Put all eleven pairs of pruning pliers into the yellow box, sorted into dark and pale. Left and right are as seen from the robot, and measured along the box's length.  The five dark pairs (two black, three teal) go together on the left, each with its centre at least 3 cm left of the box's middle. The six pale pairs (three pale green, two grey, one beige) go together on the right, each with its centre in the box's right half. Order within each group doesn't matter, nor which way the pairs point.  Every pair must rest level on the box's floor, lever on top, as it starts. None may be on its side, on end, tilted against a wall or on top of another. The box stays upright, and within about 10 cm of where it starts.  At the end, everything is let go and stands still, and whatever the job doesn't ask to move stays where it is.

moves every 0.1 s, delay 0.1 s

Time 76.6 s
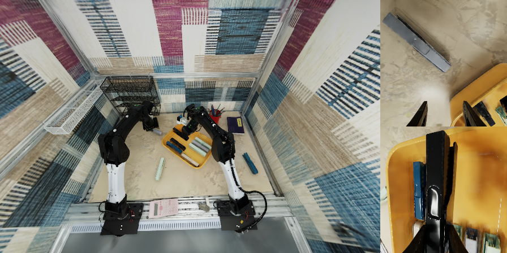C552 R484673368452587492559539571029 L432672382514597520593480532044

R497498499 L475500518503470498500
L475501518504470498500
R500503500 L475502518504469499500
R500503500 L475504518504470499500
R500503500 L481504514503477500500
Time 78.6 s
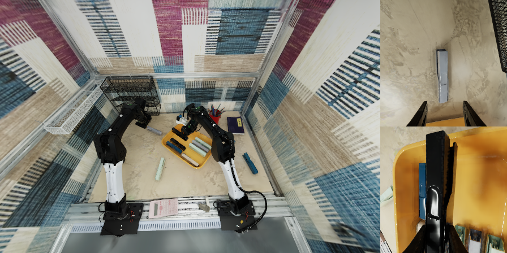C552 R483672367450586491557541571029 L416671392499595533543471585044

L495507504
L497499503
L499495502
L501497501
hold
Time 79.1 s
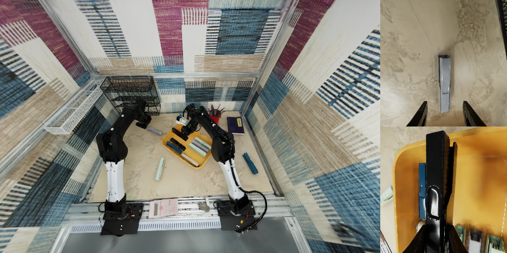C552 R483673367450586491557541571029 L414674394497595531542473586044

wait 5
R501511500499500501490 L501511503
R501522501498500502490 L501522508
R501528501498500503490 L501531511
R498524504500499505490 L501539512
R495512506502499506490 L501533507
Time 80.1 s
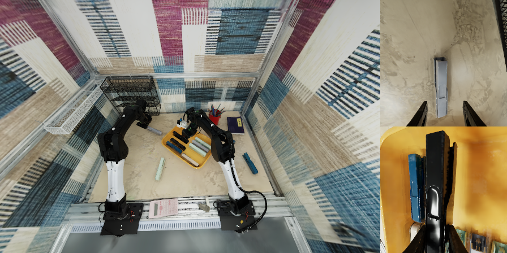C552 R484681365452587487558542570029 L414677396497594533542471586044

R494508506502499506490 L501528505
R494509504502499505490 L502523505
R495509502501499505490 L502520504
R496509499500499504490 L502522502
R495505500501499504490 L502521500
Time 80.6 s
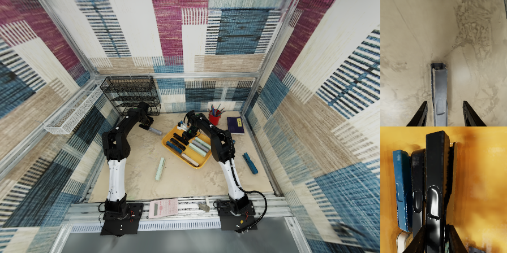C552 R484688366451586488557542570029 L414684399497594533542471586044

R495504499501499504490 L502520499
R495502499501499504490 L502518499
R496500500501499504490 L502518498
R496499501501499505490 L502519497
R497501500500499504490 L502520497
